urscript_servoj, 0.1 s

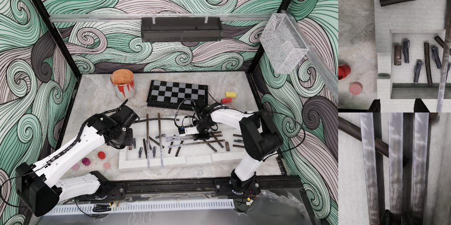R joints 27 97 55 -45 -14 -67, 242 -138 36, -5 23 -97, 100 8 -3, 11. L joints -38 65 55 -69 -11 -40, 183 198 156, 28 1 -96, 4 -100 0, 36. Camera -180 21 918, 55 -3 -83, -4 -100 1
servoj([0.4666, 1.6979, 0.9656, -0.7804, -0.2376, -1.1731]) # right
rq_move(225) # right
servoj([-0.6643, 1.1287, 0.9684, -1.2004, -0.1877, -0.7037]) # left
rq_move(157) # left

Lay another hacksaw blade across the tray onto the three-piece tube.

servoj([0.4616, 1.6179, 1.0934, -1.0071, -0.2377, -1.1684]) # right
rq_move(254) # right
